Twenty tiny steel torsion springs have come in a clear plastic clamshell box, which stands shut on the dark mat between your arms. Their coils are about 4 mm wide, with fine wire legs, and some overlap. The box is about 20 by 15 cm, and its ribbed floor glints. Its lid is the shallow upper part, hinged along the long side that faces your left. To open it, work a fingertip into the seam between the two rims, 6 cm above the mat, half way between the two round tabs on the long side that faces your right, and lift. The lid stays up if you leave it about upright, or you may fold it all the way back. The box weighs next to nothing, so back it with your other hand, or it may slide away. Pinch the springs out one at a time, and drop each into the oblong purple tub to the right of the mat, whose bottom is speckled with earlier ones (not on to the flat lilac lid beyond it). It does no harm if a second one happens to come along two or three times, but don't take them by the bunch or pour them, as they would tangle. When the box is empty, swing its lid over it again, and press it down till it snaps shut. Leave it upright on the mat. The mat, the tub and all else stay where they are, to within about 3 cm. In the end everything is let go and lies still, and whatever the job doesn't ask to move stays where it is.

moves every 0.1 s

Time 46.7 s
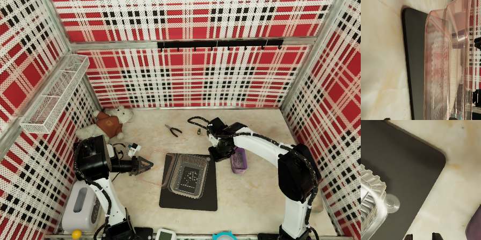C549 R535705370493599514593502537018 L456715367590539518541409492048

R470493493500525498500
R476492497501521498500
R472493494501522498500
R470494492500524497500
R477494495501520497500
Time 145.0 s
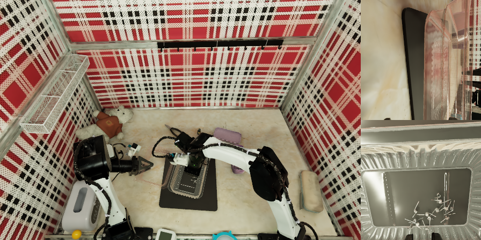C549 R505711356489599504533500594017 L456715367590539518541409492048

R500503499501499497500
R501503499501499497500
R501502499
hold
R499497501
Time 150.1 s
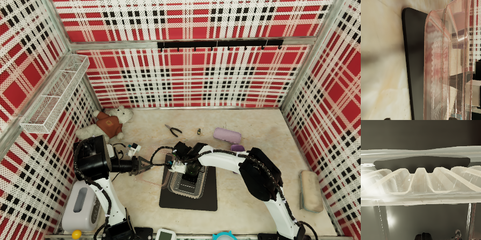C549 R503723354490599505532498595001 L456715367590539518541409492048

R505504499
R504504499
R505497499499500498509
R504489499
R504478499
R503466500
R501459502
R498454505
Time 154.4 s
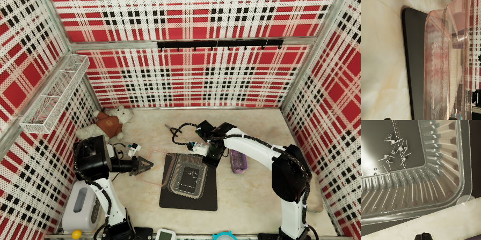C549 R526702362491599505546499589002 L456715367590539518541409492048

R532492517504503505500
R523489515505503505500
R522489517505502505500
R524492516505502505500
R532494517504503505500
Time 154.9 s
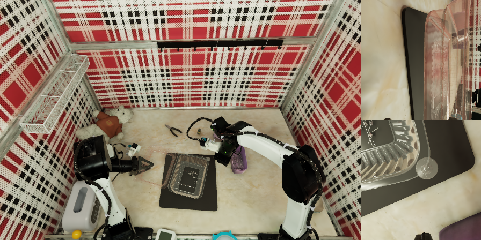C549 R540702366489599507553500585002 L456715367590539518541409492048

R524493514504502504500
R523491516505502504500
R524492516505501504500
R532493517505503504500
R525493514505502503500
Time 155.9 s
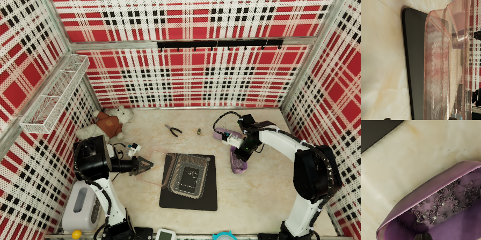C549 R562707373486598511563500577002 L456715367590539518541409492048

R502503509505499503500
R499505506504499502500
R499505505503499502500
R499505506503500502500
R499506506503500502500
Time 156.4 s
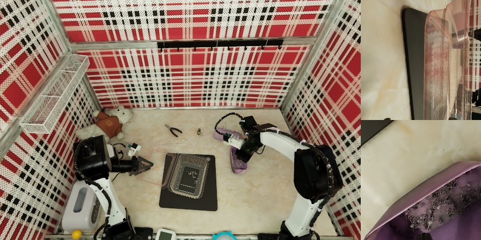C549 R563710374485598513564500577002 L456715367590539518541409492048

R499507505
R499507505
R499504505502500501516
R499503504501500501516
R498502503501500501509
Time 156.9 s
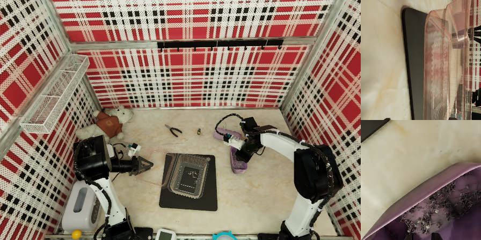C549 R563712375485598515564499577017 L456715367590539518541409492048

R498502503
R499502502
R499502502
R499502501
R499502501
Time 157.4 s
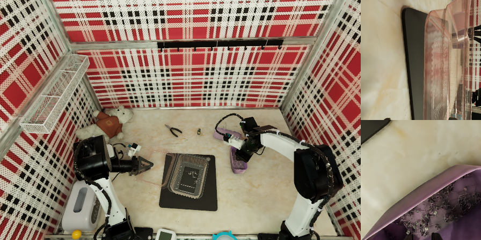C549 R563712375484597516564498577017 L456715367590539518541409492048

R499502500
hold
hold
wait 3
R497490499499499500500
R494479498
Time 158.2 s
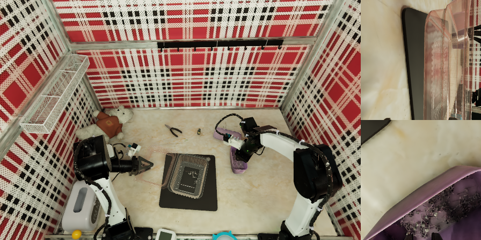C549 R563712375484598515564499577017 L456715367590539518541409492048

R480473496499497499500
R468469495500496498500
R464473492500496498500
R463482490499497497500
R466491490498499495500
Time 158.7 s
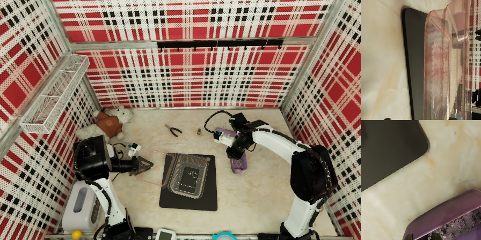C549 R550704374483598513558499581017 L456715367590539518541409492048

R464496491498500495500
R460496492498499495500
R460495493499500496500
R461493495500500496500
R462494493500500496500
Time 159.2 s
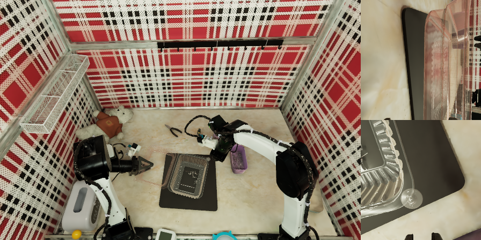C549 R532705371485598510553500585017 L456715367590539518541409492048

R461494493500500495500
R462494493500499495500
R461495492500499495500
R462495491499499495500
R464496491499500495500
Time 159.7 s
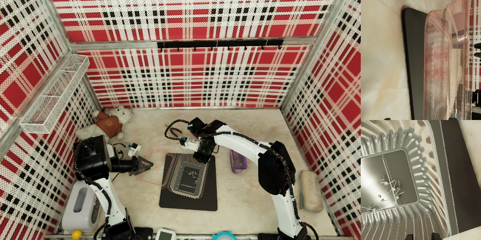C549 R516705369488599508549499587017 L456715367590539518541409492048

R477496494500501496500
R485500493500501496500
R489503493500501496500
R486504495501501497500
R484505494
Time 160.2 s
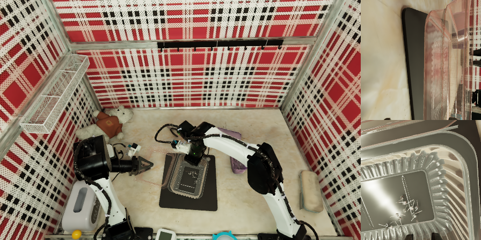C549 R507707367490599506548500588017 L456715367590539518541409492048

R489501496
R493500499
R495500501
R495502500
R495504499
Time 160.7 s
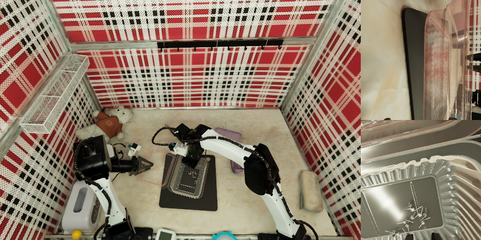C549 R504709365491599505548500588017 L456715367590539518541409492048

R495507498502500498500
R496510497
R497509497
R499506498
R499503500
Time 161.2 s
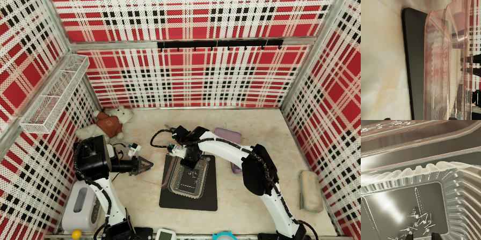C549 R503711364491599505547500588017 L456715367590539518541409492048

hold
hold
R499511498502502498500
R498519495502503498500
R498518495501503499500
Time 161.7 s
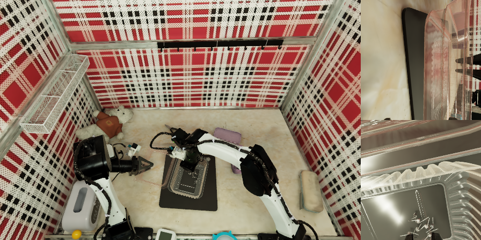C549 R503714364492600506548499588017 L456715367590539518541409492048

R497516496501503500500
R495513500502503501500
R496513500502503501500
R496513499502503500500
R497510499
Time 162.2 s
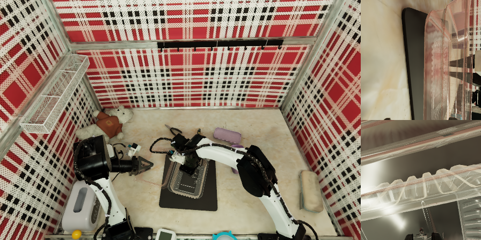C549 R502720362493600506551498586017 L456715367590539518541409492048

R498509500
R499508501
R499509501
R499510501
R500508501
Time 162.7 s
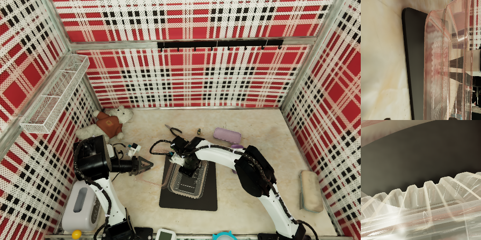C549 R502723362493600507552498585017 L456715367590539518541409492048

R500505500
R500505500
R500505500
R500505500
R500504500
R500504500
R500504500
R500504500
R499504499
R500504499
R500504499
R500504499
R500504499
R500504500500500500495
R500504499500500500495
R500504499500500500495
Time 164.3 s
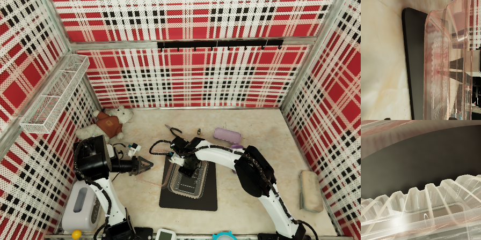C549 R501723362493599507552498585012 L456715367590539518541409492048

R501504499500500500495
R501504499500500499495
R503505499499500499495
R503504499499500499495
R503504499499500499495
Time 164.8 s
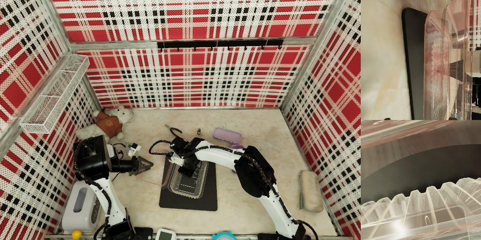C549 R501723362492599508552497585006 L456715367590539518541409492048

R503504499
R503497499499500498509
R503489499
R504477499
R503465499
R503459496
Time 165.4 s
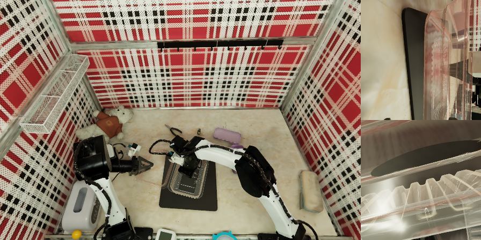C549 R501721362494600507552497585006 L456715367590539518541409492048

R505456493
R505463493
R502464496502500503500
R499466499503500504500
R499468500503500504500
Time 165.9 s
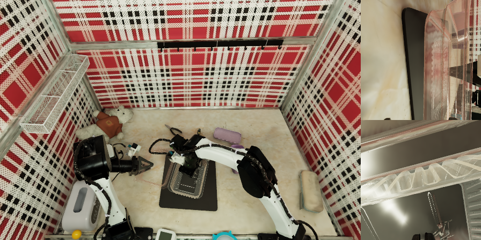C549 R503718360496600505552498585006 L456715367590539518541409492048

R499471500503500503500
R500472500502500503500
R499474500502500503500
R498480501502500503500
R497489502
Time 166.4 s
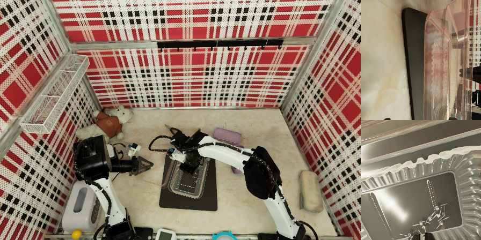C549 R503711359494600507552497585006 L456715367590539518541409492048

R498497502
R499501501
R499502501
R499502501
R499502501
R499503501
R499503501
R500503501
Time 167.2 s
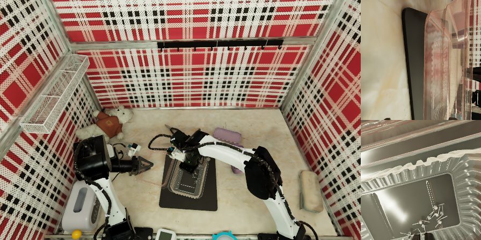C549 R502710360493599508552497585006 L456715367590539518541409492048

R500503500
R500504500
R505493501
R509481503500501500500
R523469508500502501500
R536459512501503502500
R547464517502503503500
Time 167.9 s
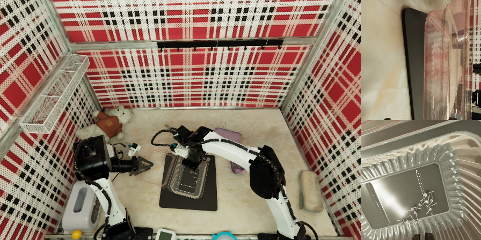C549 R506705361493599508554497584006 L456715367590539518541409492048

R551476516502502503500
R550493511501500502500
R531502505
R527503507500498502500
R528499512501498504500
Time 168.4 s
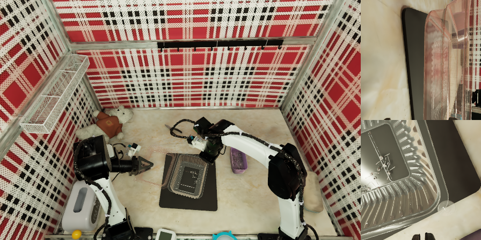C549 R525701366493599510559496581006 L456715367590539518541409492048

R537498513502499505500
R529495511502499505500
R528495511503498505500
R528497511503498505500
R536500510502498504500
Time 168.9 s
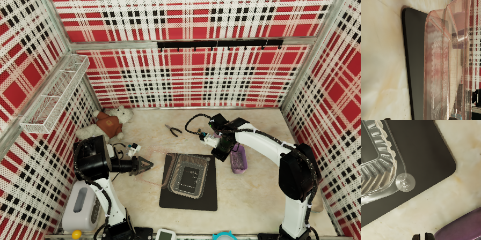C549 R538701371491599511561497579006 L456715367590539518541409492048

R529498509501498504500
R529497511502498504500
R530498510502498504500
R536500510502498505500
R528499507502498504500
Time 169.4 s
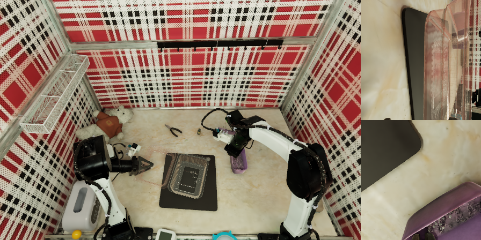C549 R553702376489599512565497576006 L456715367590539518541409492048

R523505507502498504500
R517510505502497504500
R516514503502497504500
R517513504502498504500
R513509505503498504500
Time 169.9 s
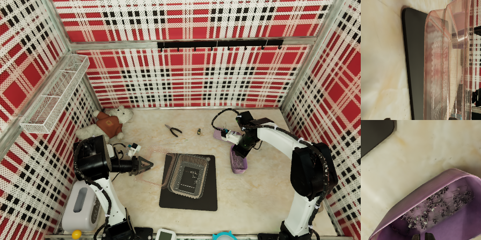C549 R562706377488598513565498576006 L456715367590539518541409492048

R506507504503497504500
R502508501502497503500
R501509499501497503500
R501510499501498503500
R502511498500499503500
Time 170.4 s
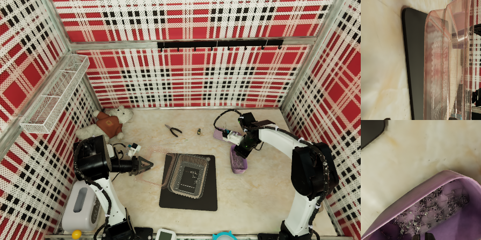C549 R563709379487598516565497576006 L456715367590539518541409492048

R502512498
R502512498
R502510498500499502514
R501509497499498502513
R501508496499498502507
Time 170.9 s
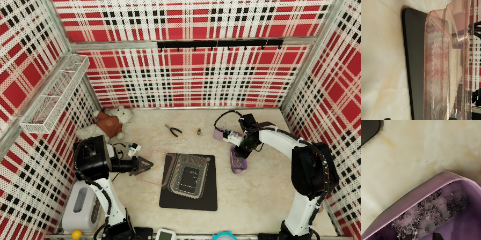C549 R563710379486598517565496576018 L456715367590539518541409492048

R501507496
R501507496498499502500
R501507496498499502500
R501505496
R501504497
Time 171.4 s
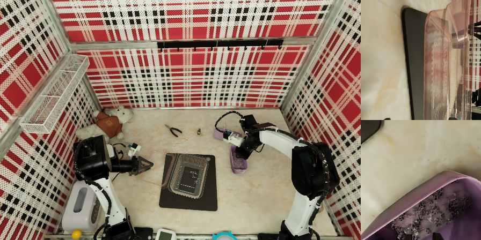C549 R563712378485598516565498576018 L456715367590539518541409492048

R500503498
hold
hold
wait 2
R497489498500499499500
R494478497499498499500
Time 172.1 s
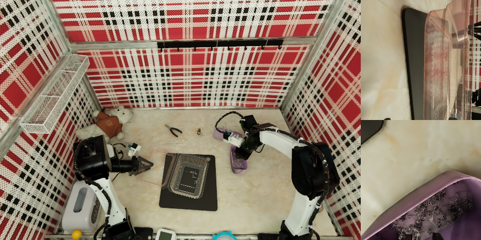C549 R563712378484597516564498577018 L456715367590539518541409492048

R481473493499495498500
R469469491500492498500
R463473488500491497500
R462481485499492496500
R464488485499493495500
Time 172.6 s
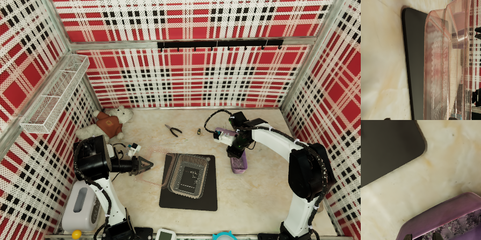C549 R550704375483598513554498584018 L456715367590539518541409492048

R463493486498494495500
R461498486498494494500
R461499487498494494500
R461498487499495494500
R461497487499495495500
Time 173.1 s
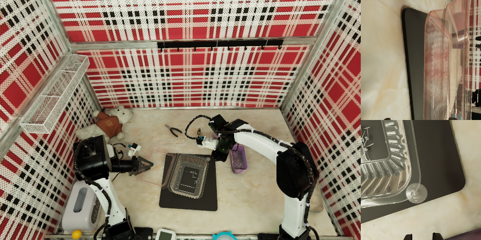C549 R533704371486599509542498591018 L456715367590539518541409492048

R461497487499494495500
R463498487499494495500
R476498491499497495500
R481503491499499495500
R485506491499500495500
